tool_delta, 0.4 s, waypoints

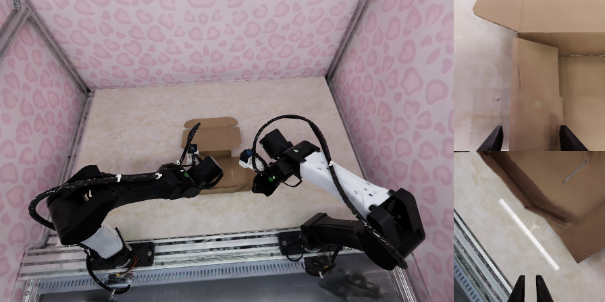R 94 756 297, -43 90 -6, 58 33 74, 11. L -111 808 370, -5 82 57, 100 1 8, 53. Camera 857, 0 86 50, 100 0 0

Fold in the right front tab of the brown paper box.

R503502508500503540499 L495491509500499501474
